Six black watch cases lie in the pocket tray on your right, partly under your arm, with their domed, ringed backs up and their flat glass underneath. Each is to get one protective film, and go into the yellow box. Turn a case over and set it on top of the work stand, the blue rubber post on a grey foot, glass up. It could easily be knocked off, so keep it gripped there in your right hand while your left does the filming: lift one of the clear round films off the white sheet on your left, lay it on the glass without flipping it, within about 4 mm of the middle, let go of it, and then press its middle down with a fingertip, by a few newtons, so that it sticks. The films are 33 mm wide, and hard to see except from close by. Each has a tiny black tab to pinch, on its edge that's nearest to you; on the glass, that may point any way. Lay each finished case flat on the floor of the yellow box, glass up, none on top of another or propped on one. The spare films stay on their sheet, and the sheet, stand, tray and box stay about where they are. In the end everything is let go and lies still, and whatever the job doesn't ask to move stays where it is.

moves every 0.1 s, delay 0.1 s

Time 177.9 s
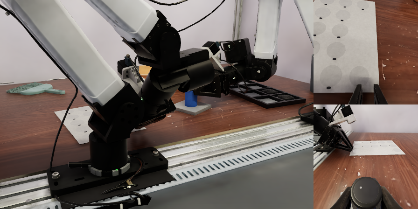C518 R526550438414517451451502587039 L492559402469567567584487552017

L497504498498501504500
L498502499
L498502499499501503500
L497502499499500503500
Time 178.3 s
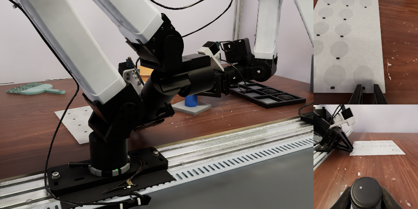C518 R526550438414517451451502587039 L491560401466568565585492553017

L497503499498500504500
L497503499498501504500
L497502499498501504500
L498502499499501503500
L497502499498501503500
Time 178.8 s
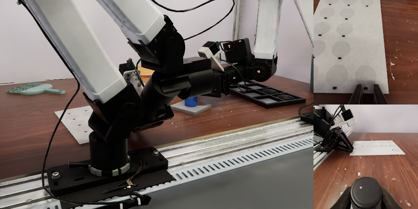C518 R526550438414517451451502587039 L490561401464568564585496553017

L497503499498501504500
L497503499498501504500
L497503499498501503500
L498501499
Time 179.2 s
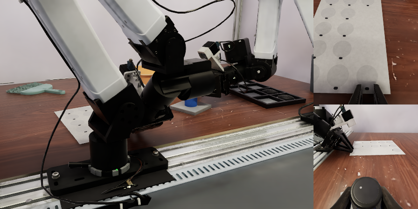C518 R526550438414517451451502587039 L490561401463568563585497553017

L498501499
L498502499499501503500
L498502499499501503500
L498502499
L498501500
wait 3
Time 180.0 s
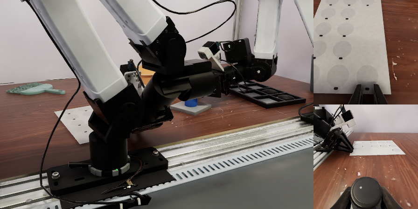C518 R526550438414517451451502587039 L490562401462568563585498552017

hold
R500501500500500500506 L500500499500500500495
R500502500 L500500499500499499495
L501500499500499499494
